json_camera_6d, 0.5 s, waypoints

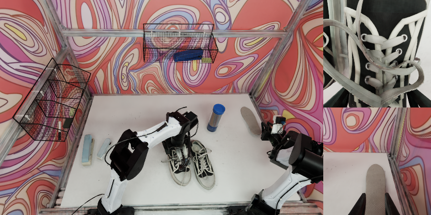R 560 89 939, -1 -63 78, 100 0 0, 25. L 73 209 868, 0 63 78, -95 25 -20, 81. Camera 884, 0 -65 -76
{"right": {"position": [0.560, 0.089, 0.939], "rotation": [-0.001, -0.778, -0.629, 1.000, -0.005, 0.004], "gripper": 0.025}, "left": {"position": [0.073, 0.209, 0.868], "rotation": [0.321, 0.736, -0.596, -0.947, 0.251, -0.200], "gripper": 0.081}}

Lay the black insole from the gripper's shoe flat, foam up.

{"right": {"position": [0.557, 0.103, 0.916], "rotation": [0.013, -0.882, -0.471, 1.000, 0.003, 0.022], "gripper": 0.025}, "left": {"position": [0.080, 0.237, 0.888], "rotation": [0.262, 0.731, -0.631, -0.965, 0.185, -0.187], "gripper": 0.040}}
